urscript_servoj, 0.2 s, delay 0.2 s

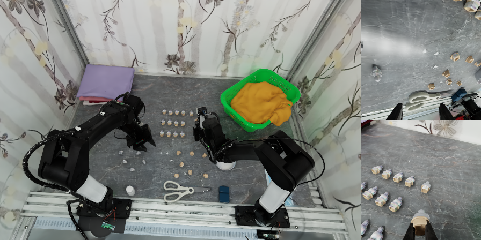R joints 40 99 39 33 16 7, 373 -50 84, 83 33 -45, 38 -92 2, 13. L joints -17 87 60 -60 29 -42, 231 154 98, -11 -44 -89, 42 -83 36, 35. Camera -155 18 877, 56 1 -83, 5 -100 2
servoj([0.7029, 1.7305, 0.6824, 0.5685, 0.2789, 0.1147]) # right
rq_move(221) # right
servoj([-0.2919, 1.5210, 1.0514, -1.0541, 0.5033, -0.7350]) # left
rq_move(161) # left

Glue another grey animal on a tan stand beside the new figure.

servoj([0.6558, 1.9808, 0.8976, 0.6205, 0.4708, 0.2206]) # right
rq_move(236) # right
servoj([-0.1762, 1.3599, 0.8675, -0.9105, 0.4332, -0.4227]) # left
rq_move(163) # left
